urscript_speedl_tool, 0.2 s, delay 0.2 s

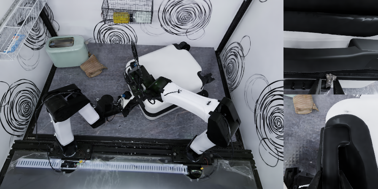R -14 696 474, -30 72 62, 89 -2 45, 28. L -19 805 429, 86 24 45, 46 0 -89, 20. Camera 894, 1 86 51, 100 -2 0

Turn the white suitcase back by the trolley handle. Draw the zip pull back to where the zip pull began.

speedl(in_tool([0.000, 0.000, 0.000, 0.00, 0.00, 0.00]), a=5) # right
rq_move(205) # right
speedl(in_tool([0.000, 0.002, -0.001, -0.01, 0.01, -0.02]), a=5) # left
rq_move(212) # left
